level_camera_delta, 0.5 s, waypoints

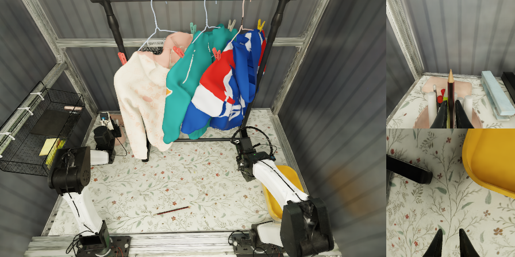R 238 791 407, 22 91 36, 35 27 -90, 21. L -442 745 663, -22 14 97, 97 7 21, 8. Camera 889, -1 77 64, 100 1 0

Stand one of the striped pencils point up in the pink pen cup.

R500500500500500500501 L501487502503500500492
